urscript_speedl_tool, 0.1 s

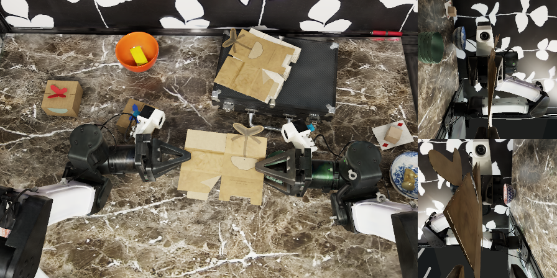R 89 773 271, -100 1 9, 1 100 -5, 38. L -64 767 299, 100 0 4, 0 -100 2, 2. Camera 939, -2 92 40, 100 2 0

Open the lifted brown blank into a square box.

speedl(in_tool([0.000, 0.000, 0.000, -0.04, 0.02, 0.01]), a=5) # right
rq_move(155) # right
speedl(in_tool([0.000, 0.000, 0.000, 0.00, 0.00, 0.00]), a=5) # left
rq_move(254) # left
